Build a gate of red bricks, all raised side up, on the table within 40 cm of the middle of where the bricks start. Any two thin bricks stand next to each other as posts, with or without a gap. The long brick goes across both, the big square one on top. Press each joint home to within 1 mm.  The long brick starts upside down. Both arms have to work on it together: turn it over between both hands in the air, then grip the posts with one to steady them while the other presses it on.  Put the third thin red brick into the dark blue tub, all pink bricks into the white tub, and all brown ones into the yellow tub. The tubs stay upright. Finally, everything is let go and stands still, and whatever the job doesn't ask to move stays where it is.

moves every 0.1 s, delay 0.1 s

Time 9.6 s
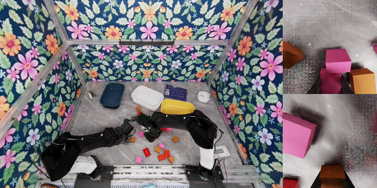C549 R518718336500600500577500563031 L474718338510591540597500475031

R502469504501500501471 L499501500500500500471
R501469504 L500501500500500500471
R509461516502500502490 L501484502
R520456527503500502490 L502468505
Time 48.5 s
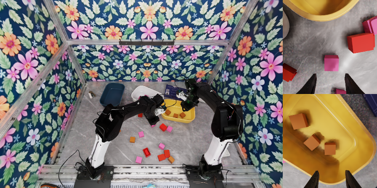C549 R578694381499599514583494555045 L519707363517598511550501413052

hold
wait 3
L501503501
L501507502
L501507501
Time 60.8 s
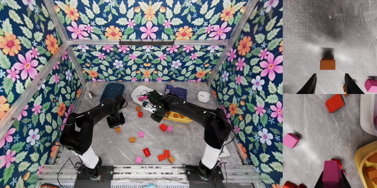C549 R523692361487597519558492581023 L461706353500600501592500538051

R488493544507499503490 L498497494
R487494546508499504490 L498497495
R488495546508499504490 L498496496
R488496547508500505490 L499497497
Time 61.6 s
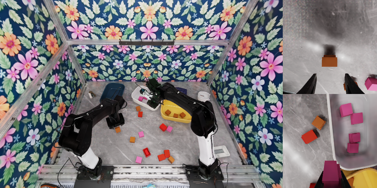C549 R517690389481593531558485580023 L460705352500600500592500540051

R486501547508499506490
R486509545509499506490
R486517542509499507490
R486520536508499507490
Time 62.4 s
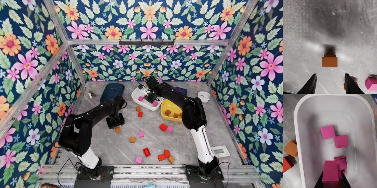C549 R513699409476587542559479578023 L460705352500600500592500540051

R494521509502500504490
R494515508502500504490
R495513507502500504490
R496514505501500503490
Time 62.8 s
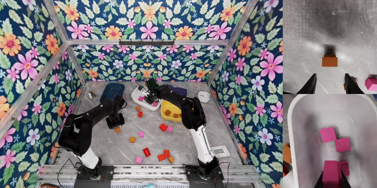C549 R512703410475586544559478577023 L460705352500600500592500540051

R497515505
R497515505
R497517504
R498518503
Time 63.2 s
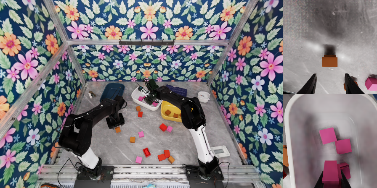C549 R512705411474585545559477577023 L460705352500600500592500540051

R498515503
R498511503
R497509503
R498509503
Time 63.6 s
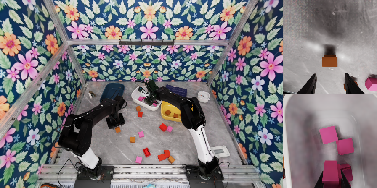C549 R512707411474586545559477577023 L460705352500600500592500540051

R498509503
R499508502
R499506501
R499502500
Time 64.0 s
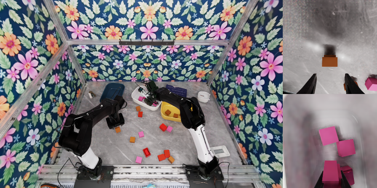C549 R511709412473585545560478577023 L460705352500600500592500540051

R498499500
hold
hold
hold
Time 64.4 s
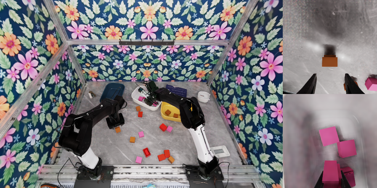C549 R511710412472585545560479577023 L460705352500600500592500540051

R500499499500500500516 L500514500500500500517
R500499499500500500516 L500528500500500500517
R500484499500500500514 L500533501500500500509
R500469499 L501531504
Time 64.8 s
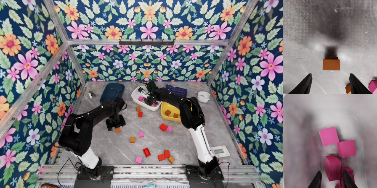C549 R511710412472585545560479577037 L460710350499600499592501540068

R501465499 L502521508
R502454494500501500494 L503511508503500499500
R504451486498501499494 L502505507
R506447482497501499500 L501503504
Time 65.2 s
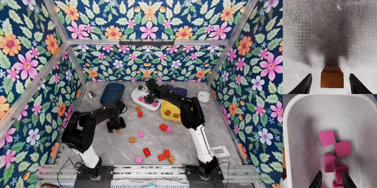C549 R511705412473586543559479578033 L460716351500600500592500540068

R510447473497503499500 L501503502
R513451463497503498500 L500503501
R514460455496504497500 L500503501
R514472449494504496500 L500503500
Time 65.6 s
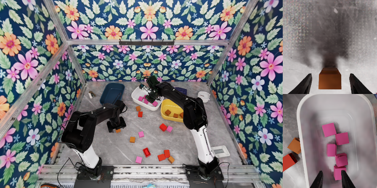C549 R514696405476589539561483577032 L460716352500600501592499540068

R514481448493504495500 L500503500
R516486450493504495500
R518485451494505495500 L500500500500500500484
R518482451495505495500 L500500500500500500484
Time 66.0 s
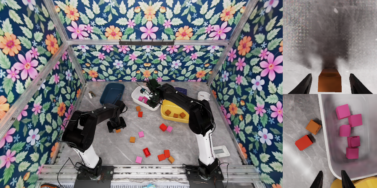C549 R518695390481593530562488577032 L460717352500600501592500540065

R517481453496505495500 L500500500500500500491
R517482453496504495500 L500500500500500500460
R518485452495504495500 L500500500500500500460
R519487452495505494500 L500500500500500500468
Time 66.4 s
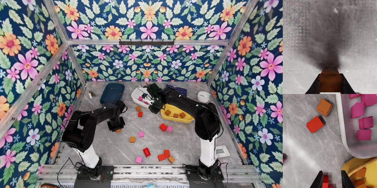C549 R521694377485596524564490576032 L460717352500600501592500540032

R519488451495505494500 L500500500500500500471
R519488451495505494500 L500500500500500500471
R520490452495505494500 L500500500500500500471
R521491452494505494500 L502489500
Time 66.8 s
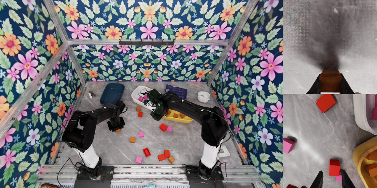C549 R525694364490598518566493575032 L460717352500600501592500540031

R521493452494505494500 L503479501500501500490
R521493452494505494500 L505470502
R520494451494504494500 L518466508505503497490
R520495451494504494500 L528467511507505496490
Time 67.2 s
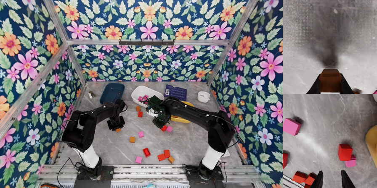C549 R529695351496599511568495573032 L460714352499600499592501540031

R520496451494505494500 L536469511509506495490
R521497451493505495500 L541473514509507494490
R522497450493505495500 L542476516510506493490
R521497451492505495500 L542479517510506493490
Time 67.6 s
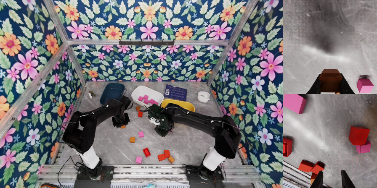C549 R533696335501600504570496571032 L470707355503600506594495533031

R520498450492505495500 L544483519510506493490
R520499450492505494500 L545485520510506493490
R521500451492505494500 L546486521510506492490
R521503454492505494500 L547485522511506492490
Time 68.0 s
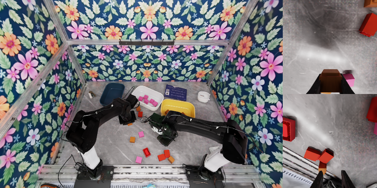C549 R537698321506600497572498569032 L482704359509599513596488525031

R521507458493505495500 L549483524512506491490
R519508462494504495500 L547483523512506492490
R514509474496503497500 L548483523512506492490
R508510485499503499500 L549482524512506492490
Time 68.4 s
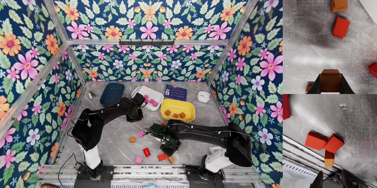C549 R542703309511599489574499567032 L494702364516597520597481517031

R505510493 L547482524512506492490
R504504496 L548482524513506492490
R503499497 L548481524514506492490
R503496497 L547481523514506492490
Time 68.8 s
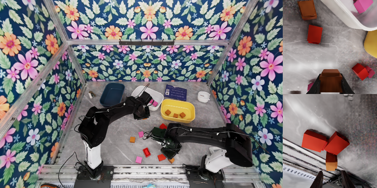C549 R542707307511599488576500565032 L507700368523594526596474509031

R505496496 L549480524514507492490
R506495496 L549479525514508492490
R507495496 L548479524514508492490
R507496496 L549479523514508492490
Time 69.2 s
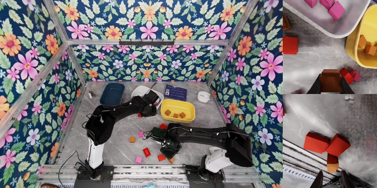C549 R542707307509599488576500565032 L520698374530590532595468500031

R507496497 L550479522514508492490
R506498498 L550479522514508492490
R504499499 L551481522515509492490
L552483523515509492490
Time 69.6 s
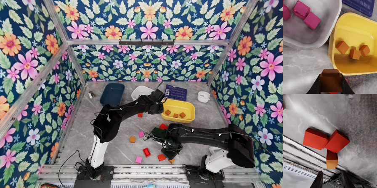C549 R543706306510599488576500565032 L532696379538585537592463491031

L550485522515508492490
L551488522515509491490
L551491521515509491490
L550491521515509491490
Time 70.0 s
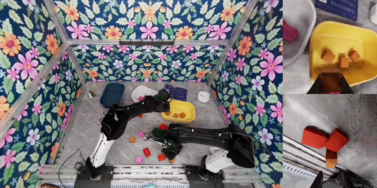C549 R543706306511599488576500565032 L543696383544580541590460482031

L551495520515509490490
L552497519515509490490
L550498517515509490490
L543501514513508491490
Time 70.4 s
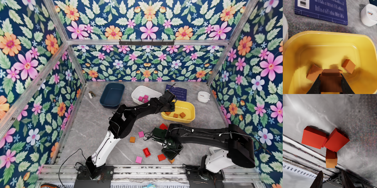C549 R544706306511599488576500565032 L556702389551573545586458471031

L535500510512507491490
L530497509510506492490
L527493508510505492490
L525491507509505492490
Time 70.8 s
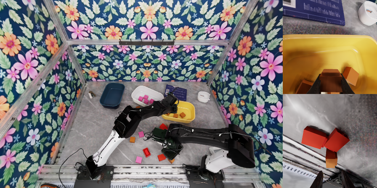C549 R544706306511599488576500565032 L562709392554570547584458465031

L522490505508504493490
L520490503507504493490
L518491502506503494490
L517492502506503494490
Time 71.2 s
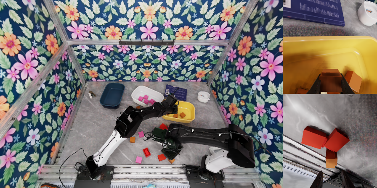C549 R544706306511599488576500565032 L564711393556568548583458463031

L516495501505503495490
L515496500505503495490
L514495499504503495490
L513493499504503496490
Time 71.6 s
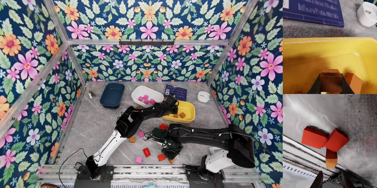C549 R544706306511599488576500565032 L565712394557566549582457463031

L513493498504503496490
L512494498504503496490
L512494498504503496490
L510495498503503497490
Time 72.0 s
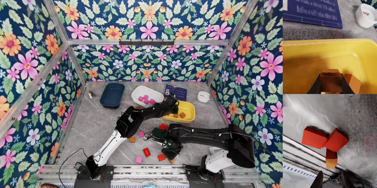C549 R543706306511599488576500565032 L565712394558565549582456462031

L507499498
L503501500
hold
L500498501
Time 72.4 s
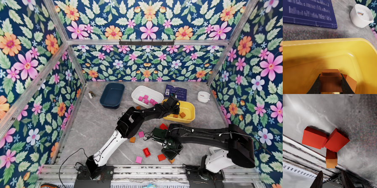C549 R543706306511599488576500565032 L568711393561563549579455459031

L500496502
L500496502
L500496502
L500496502
L500496501
L500496501
L500497501
L500496501
L500497501
L500497500
hold
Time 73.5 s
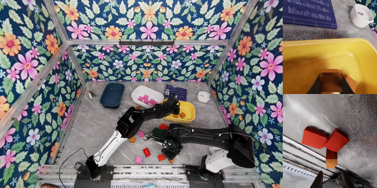C549 R543706306511599488576500565032 L568711393561562549579455459031

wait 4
R500513499 L499498500500499500516
R501527499 L500498500500499500516
R501533498 L499483500500500500514
R498531500 L499468499
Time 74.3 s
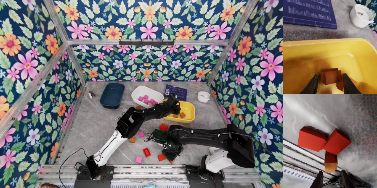C549 R544709306511599488576500565032 L568711393561562549579455459045

R494522502 L500465499
R494514502 L491457493499499501507
R495507502 L481452487497499502507
R498505501 L476453483496498503500
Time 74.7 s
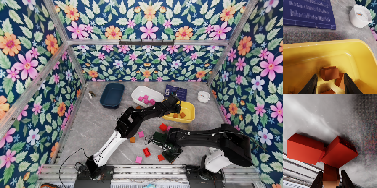C549 R544716305510599488576500565032 L567706392559565548580457459050

R500505500 L468464478494498505500
R501505500 L463481473492497508500
R501505499 L459496471490497511500
R502504499 L458501470489497511500
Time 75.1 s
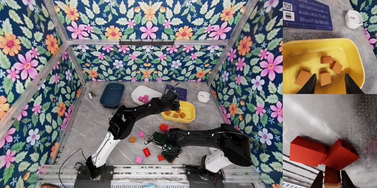C549 R544716306509599489576501565032 L561693387558567547581457461052

R501502500 L456500470489497511500
L456497471490497510500
L457494470491497510500
L456494470490496510500
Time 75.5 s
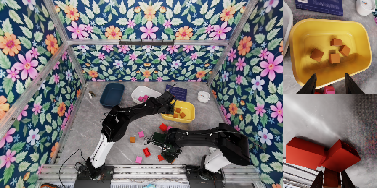C549 R544717306511599488576500565032 L548693377549578539587463466052

L455497471490496510500
R500499500499500500469 L453500471490496511500
R500499500499500500469 L451503470490496511500
R500499500500500500479 L452504471490496511500
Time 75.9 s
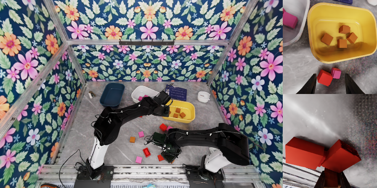C549 R544717306511599488576500565023 L537691369541585534590468471052

R500499501500500500479 L452505470489495512500
R500500501500500500479 L452505470489495512500
L452507470489496512500
R501489502 L450510469489496512500
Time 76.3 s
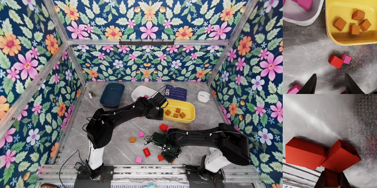C549 R544717306511599488576500565023 L526691361532591527593474475052

R502478503 L450510468489496512500
R502469504 L452511468489496511500
R507466515502499502490 L453511467489496511500
R514466525503499502490 L452511467489496511500
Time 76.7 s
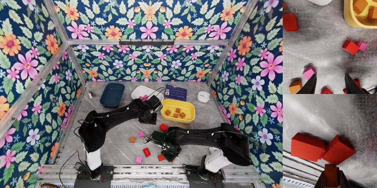C549 R544712306511599487576500565023 L514693353523595520596481479052

R520470529504499502490 L453511468489496512500
R522474533505498501490 L452511467489496512500
R522476535506496501490 L452512467489496512500
R521478536506496501490 L452513466489496512500
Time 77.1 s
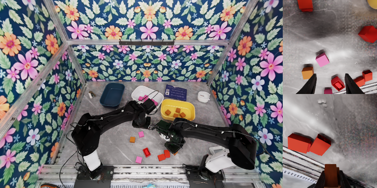C549 R549705315509599489578500562023 L503695346514598513598488482052

R521478537507495502490 L455516469489496511500
R521478538507495502490 L459519470490496511500
R520478537507494502490 L462520473491496510500
R520478538507494502490 L472520479493497508500
